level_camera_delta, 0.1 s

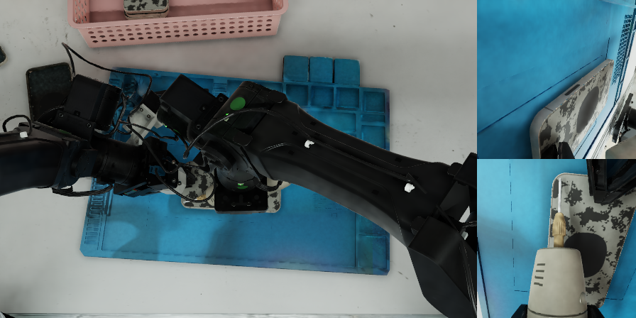R 3 784 222, -1 100 1, -2 -1 100, 35. L -76 838 253, 80 60 -5, 60 -80 -4, 0. Camera 859, 0 95 32, 100 0 0

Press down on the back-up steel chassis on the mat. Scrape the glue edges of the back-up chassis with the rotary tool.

R514512499497502495465 L497505499499499503500
